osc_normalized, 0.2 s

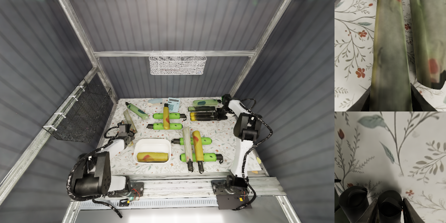R 487 -386 25, 14 1 -99, -99 2 -14, 33. L 329 366 35, 53 28 -80, 49 -87 2, 42. Camera -53 57 795, 63 -1 -77, -2 -100 -1

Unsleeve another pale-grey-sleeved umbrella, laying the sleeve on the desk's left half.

[0.002, -0.001, 0.000, 0.000, 0.000, 0.000, 1.00, 0.002, -0.001, 0.003, -0.003, -0.001, -0.002, 0.90]
